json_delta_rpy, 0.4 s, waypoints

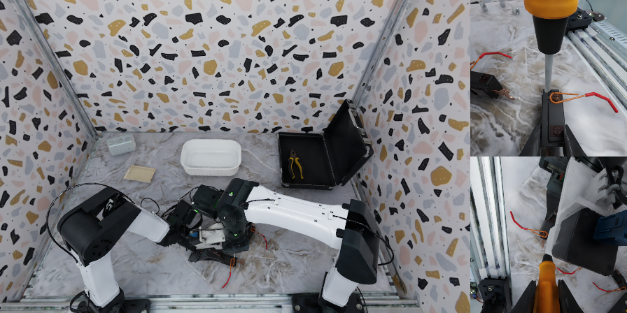R 141 -35 152, 1 -1 -100, 100 9 1, 20. L 151 2 28, -30 -83 -46, -94 33 2, 23. Camera -145 -12 855, 66 -4 -75, -3 -100 3

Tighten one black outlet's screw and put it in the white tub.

{"right": {"position": {"x": -4.7, "y": 2.7, "z": -0.6}, "rotation": {"roll": 0.1, "pitch": 0.8, "yaw": 41.5}, "grip": 0.00}, "left": {"rotation": {"roll": -0.3, "pitch": 0.0, "yaw": 0.2}, "grip": 0.00}}
